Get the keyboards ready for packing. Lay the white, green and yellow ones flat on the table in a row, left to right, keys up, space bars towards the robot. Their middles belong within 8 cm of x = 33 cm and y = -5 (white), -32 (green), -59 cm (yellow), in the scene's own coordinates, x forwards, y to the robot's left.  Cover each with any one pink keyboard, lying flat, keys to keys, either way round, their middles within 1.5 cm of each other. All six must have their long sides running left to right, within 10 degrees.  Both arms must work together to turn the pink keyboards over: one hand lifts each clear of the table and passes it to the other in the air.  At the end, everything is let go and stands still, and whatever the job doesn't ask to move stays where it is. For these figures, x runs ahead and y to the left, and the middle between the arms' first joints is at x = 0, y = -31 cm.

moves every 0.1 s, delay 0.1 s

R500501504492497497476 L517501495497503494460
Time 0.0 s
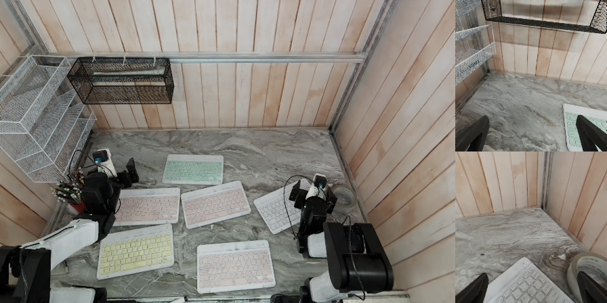C551 R574695374532522592595500467094 L404675384487519597599492515094

R500502507485495494476 L534503490495506489460
R498510506471488490487 L557504483491510482466
R497522502458482488500 L568502479489510477486
R491546481443473489500 L572503477485508474493
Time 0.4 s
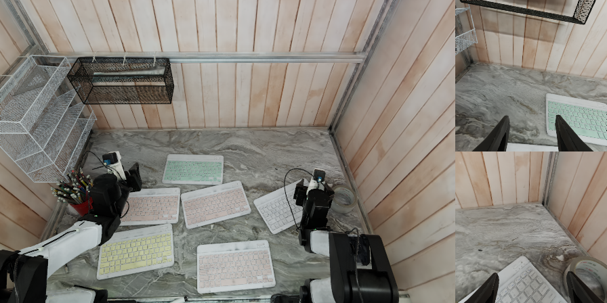C551 R574694377529532590596490472071 L417677381499526597598483506046

R485565459432466492500 L571505478482506474500
R476573434430460499500 L569508477480504475500
R469570418432458507500 L568511476478503477500
R467561420444464512500 L568516477476501479500
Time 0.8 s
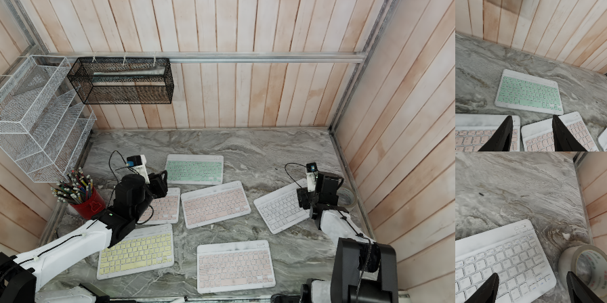C551 R574705371513574566597476509071 L444678373520539590591460497043

R468550428456470514500 L568520477474501481500
R475529451473480512500 L568521477474499483500
R483512473486488508500 L568520476474499485500
R489501489494493505500 L569521476474498487500
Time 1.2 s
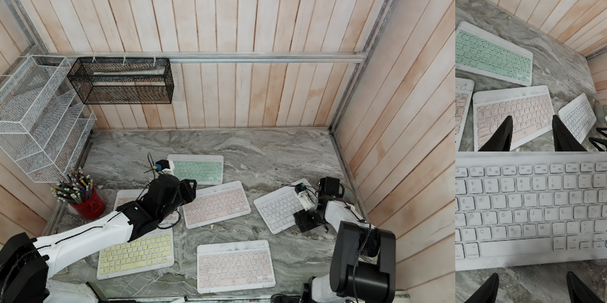C551 R567720352492595530592495539071 L469683366534555576583444503043

R493498495497496504500 L569523476474498488500
R495498498498497503500 L566527476474498490500
R495497499499498503500 L562530477475498492500
R497498500 L548529480479498495500
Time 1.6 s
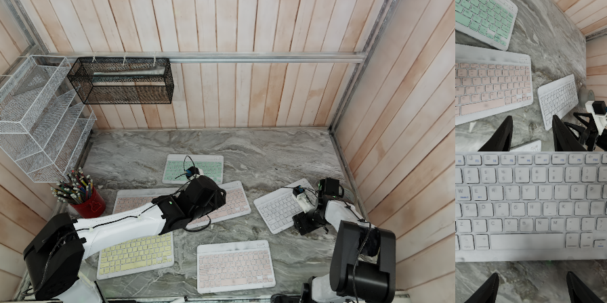C551 R566720350489596527590498543071 L493690359542567561576437516043

R497500499 L537526484483497497500
R499500499 L519517489489497499500
L509508494493497499500
L502502497496498499500
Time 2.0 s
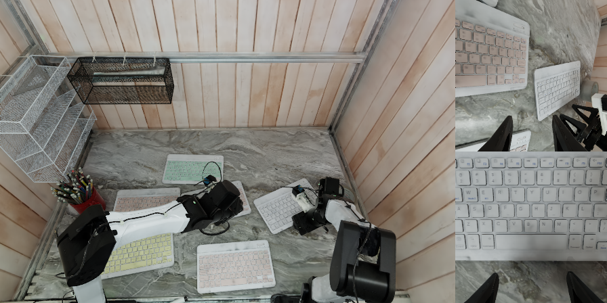C551 R565720350487596526590500544071 L504698355544574551574438526043

hold
L502499500
hold
hold
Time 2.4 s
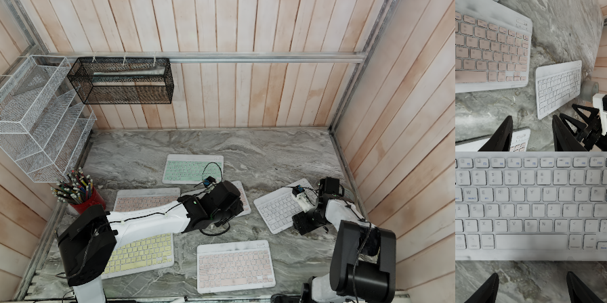C551 R565720350487596526590501544071 L504698354544575550573438528043

hold
L500502499
L500503499
hold
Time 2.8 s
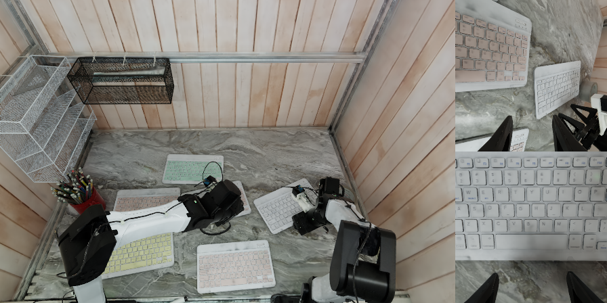C551 R565720350487596526590501544071 L505698354544575549573438529043

hold
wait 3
R503506499
R507512499500502500500
R506514499
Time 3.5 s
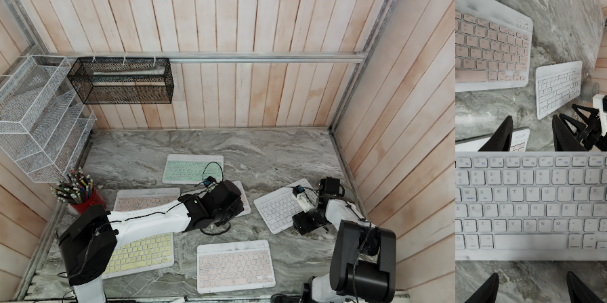C551 R565720350487596526590501543071 L504699354544575549573438529043

R502516497
R498514496
R497512496
R496509500
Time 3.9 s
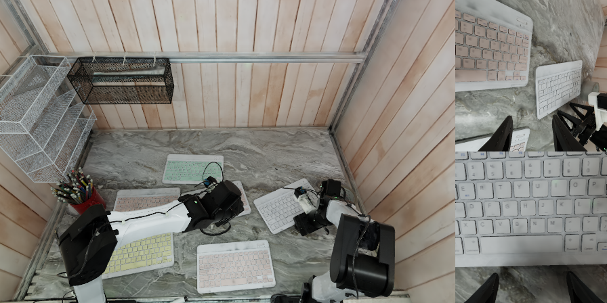C551 R567724351488596526591500541071 L505699354544575549573438529043

R494508503
R490507509
R486506515499502500500
R481506521499504500500
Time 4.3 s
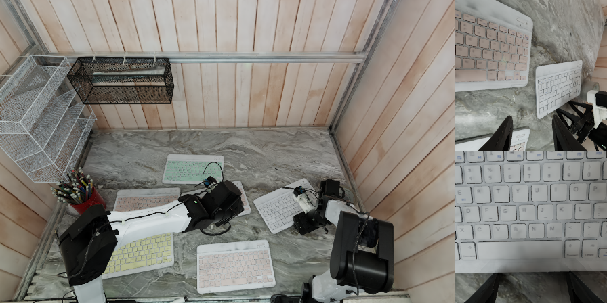C551 R566724353487595527591500542071 L505699354544575549573438529043

R478506523499506500500
R484506515499506500500
R500500500500500500500
R500500500
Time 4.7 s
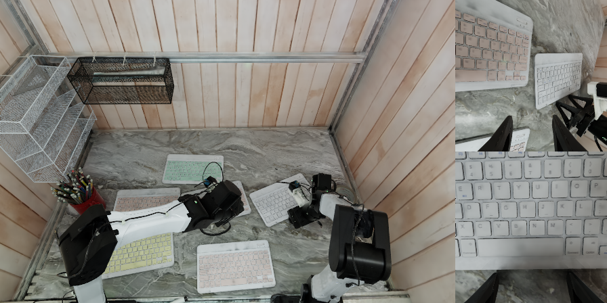C551 R563724358487595528591500540071 L505699354544575549573438529043

R503501495
R500501495
R497501495
R490505497498501501500
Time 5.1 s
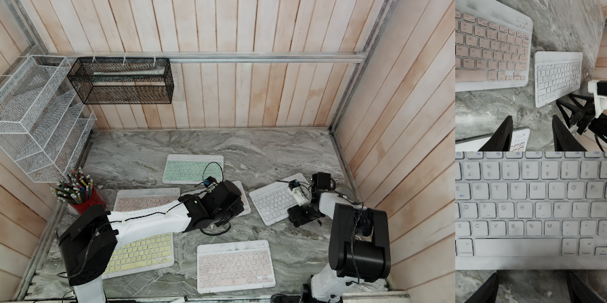C551 R563724359488595528591500540071 L505699354544575549573438529043

R483508499497503501500
R482508503497504500500
R484507507498505500500
R490507505498505500500
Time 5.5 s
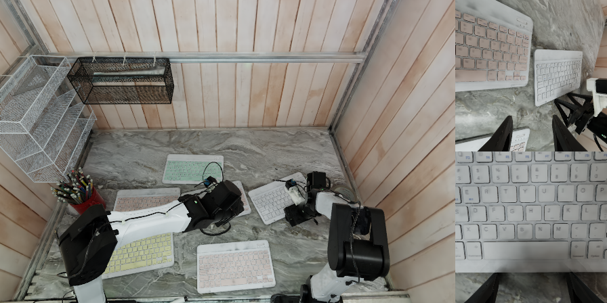C551 R560724360488595528592500539071 L505699354544575549573438529043

R495507502498504500500
R499503496498503500500
R501498491
R502489488
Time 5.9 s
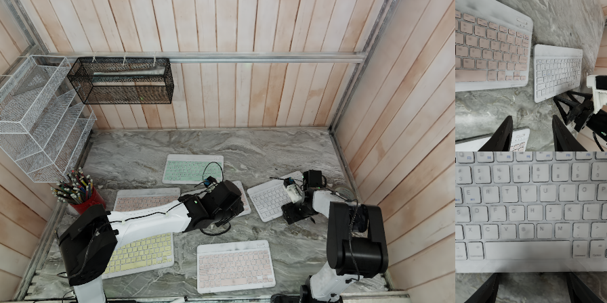C551 R558724361488595528593501537071 L505699354544575549573438529043

R503480485
R502481488
R502487492
R501494496
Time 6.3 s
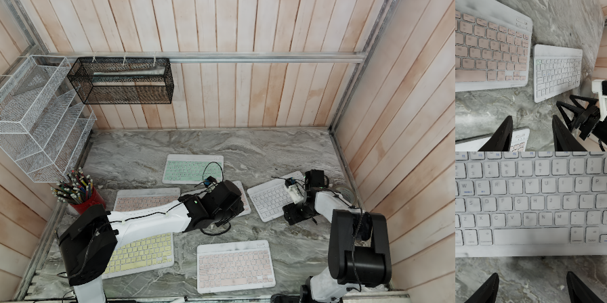C551 R559721358488595527593501537071 L505698354544575549573438529043

R500496498
R501496500
R501495501
R501495502
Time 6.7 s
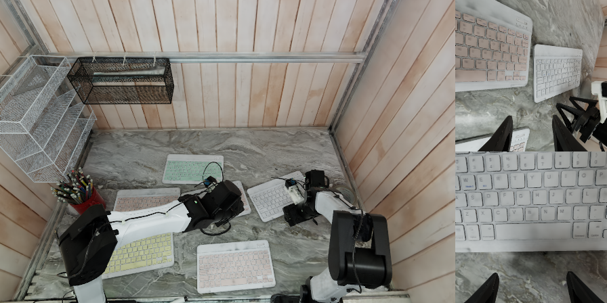C551 R559720357488596525593502536071 L505698354544575549573438529043

R501496502
R501497501
hold
hold
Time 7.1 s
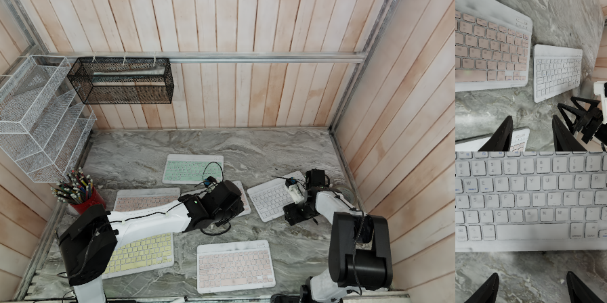C551 R559719357488596526593501536071 L505698354544575549573438529043

hold
hold
R512495513500493499460 L517505504
R524489526500486499460 L535511507500498501500
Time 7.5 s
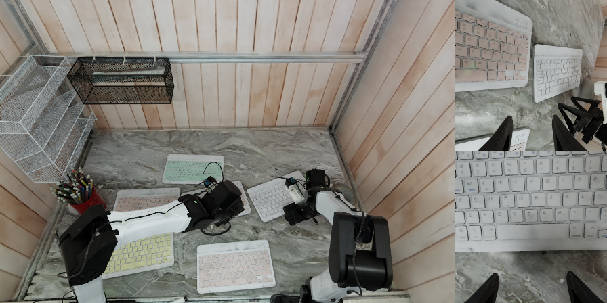C551 R559719357488596527593501537062 L505698354544575549573438529043

R539486546500476499460 L550528509
R544490553498467500469 L552546508499496502500
R542502550496461501478 L534553505499495503500
R538511543495459502500 L521549506499495502500
